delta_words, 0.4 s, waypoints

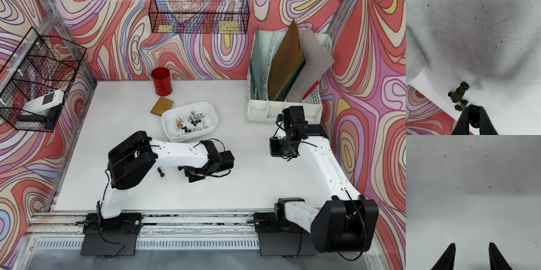R 270 743 424, 0 94 33, 100 0 0, 37. L -73 825 400, -41 81 41, 20 52 -83, 13. Camera 879, -1 83 56, 100 1 0

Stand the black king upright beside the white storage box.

R right 0 tipaway 0 open 1 L right 42 up 25 away 54 tipaway 35 ccw 30 tipright 31 close 13
